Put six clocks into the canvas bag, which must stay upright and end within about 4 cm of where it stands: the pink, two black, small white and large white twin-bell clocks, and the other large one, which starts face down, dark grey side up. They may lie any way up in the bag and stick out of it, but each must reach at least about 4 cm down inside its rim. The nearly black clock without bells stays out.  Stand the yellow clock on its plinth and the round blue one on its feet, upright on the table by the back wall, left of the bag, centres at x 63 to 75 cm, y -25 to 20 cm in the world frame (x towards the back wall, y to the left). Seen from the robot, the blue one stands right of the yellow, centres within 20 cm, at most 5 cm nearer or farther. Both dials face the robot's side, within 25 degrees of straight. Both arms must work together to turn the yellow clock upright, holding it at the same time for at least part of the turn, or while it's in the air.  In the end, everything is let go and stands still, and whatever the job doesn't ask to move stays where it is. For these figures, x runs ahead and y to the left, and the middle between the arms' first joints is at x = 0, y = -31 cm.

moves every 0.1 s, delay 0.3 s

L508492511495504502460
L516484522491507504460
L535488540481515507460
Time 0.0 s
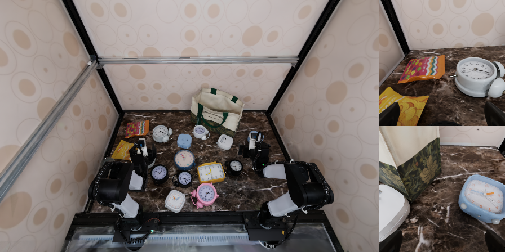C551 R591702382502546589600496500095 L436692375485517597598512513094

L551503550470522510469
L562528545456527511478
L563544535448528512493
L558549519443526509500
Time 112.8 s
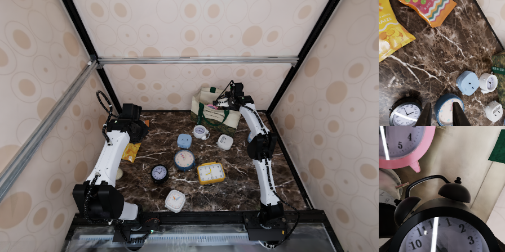C551 R565674447498567574492426567086 L442664371503586551567460562023

R500495501
R500495501
R500496500
R500497500
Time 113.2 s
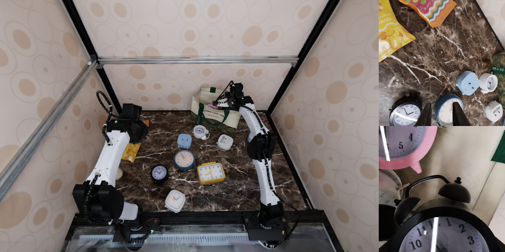C551 R565675447498567574492426567086 L442664371503586551567460562023

hold
hold
hold
R500501499499500500514
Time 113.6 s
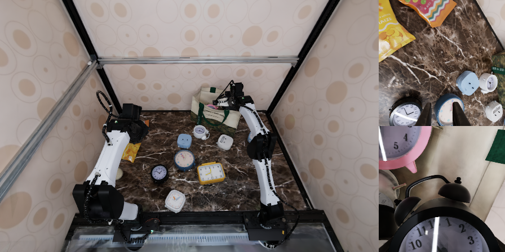C551 R565674448498566575492425566086 L442664371503586551567460562023

R500501499499500500509
R500501499499500500508
R500505498
R500508498
R500508498
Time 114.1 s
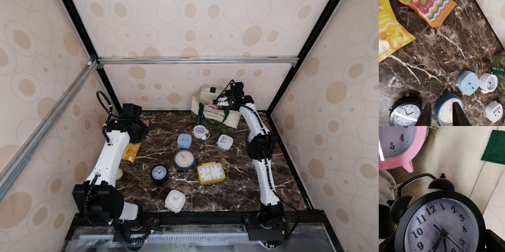C551 R565672448498565576492424565093 L442664371503586551567460562023

R500508498
R500508498
R501487494500501501500
R501467490503502503500
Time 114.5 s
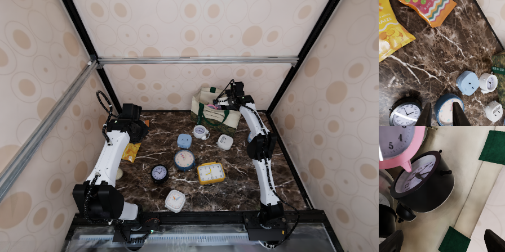C551 R565672448498565576492424564093 L442664371503586551567460562023

R502438486509503506500
R504414483514504509500
R504392477518505513500
R505376473522506515500
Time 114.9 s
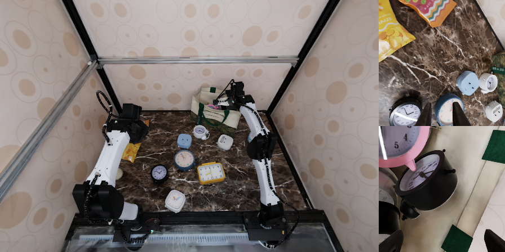C551 R565672447498566575493425566093 L442664371503586551567460562023

R505373467523506517500
R505379462522506519500
R503390457520506521500
R502396453519505522500
